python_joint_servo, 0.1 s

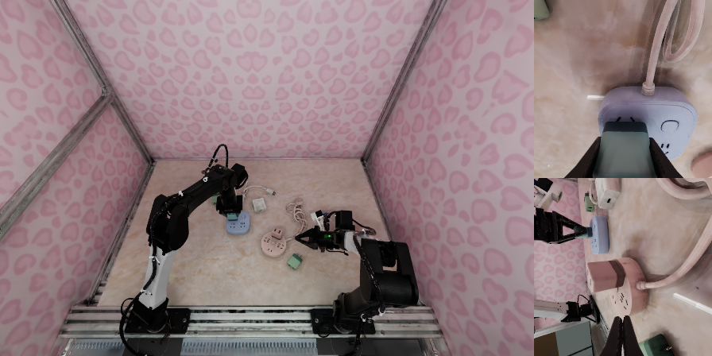R joints -5 88 32 -11 -62 19, 266 -179 67, 24 86 -44, -2 -45 -89, 0. L joints -30 130 112 -74 2 -32, 375 91 60, -5 0 -100, 6 -100 0, 40. Camera -114 -64 891, 64 1 -77, 0 -100 -1
right.servo_j([-0.091, 1.538, 0.550, -0.196, -1.078, 0.332])
right.gripper.move(0.000)
left.servo_j([-0.516, 2.262, 1.950, -1.293, 0.034, -0.561])
left.gripper.move(0.040)

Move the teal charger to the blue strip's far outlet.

right.servo_j([0.001, 1.404, 0.691, -0.409, -0.924, 0.349])
left.servo_j([-0.518, 2.277, 1.963, -1.303, 0.031, -0.563])
left.gripper.move(0.064)
